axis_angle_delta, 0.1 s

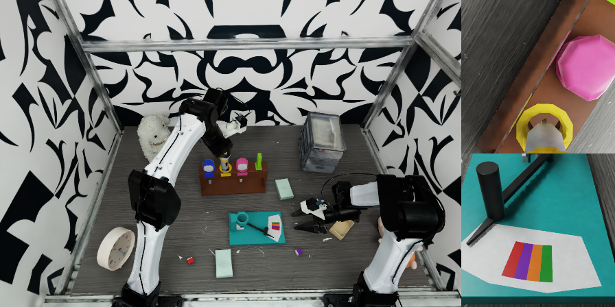R 259 -163 40, -2 91 -42, 100 2 0, 45. L 435 84 208, 19 -29 -94, -84 -54 -1, 32. Camera -124 68 889, 63 -1 -78, -1 -100 0

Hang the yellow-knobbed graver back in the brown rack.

right position: 0.0 0.0 0.0; gripper: 4.6
left position: 0.6 -0.3 -1.5; rotation: 0.11 0.99 -0.01 0.6; gripper: 0.0
